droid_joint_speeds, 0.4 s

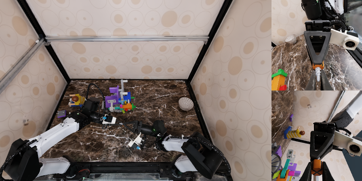R joints 40 80 17 70 -38 -105, 197 -6 212, 20 98 9, -33 -2 95, 19. L joints -30 77 49 -17 61 60, 204 27 213, -11 -93 -34, -92 22 -31, 9. Camera -109 -58 888, 64 -1 -77, 0 -100 1

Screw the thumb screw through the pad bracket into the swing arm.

[0.00, 0.00, 0.01, -0.02, 0.00, 0.00, 0.86, 0.02, -0.01, 0.02, -0.05, 0.01, 0.03, 0.78]
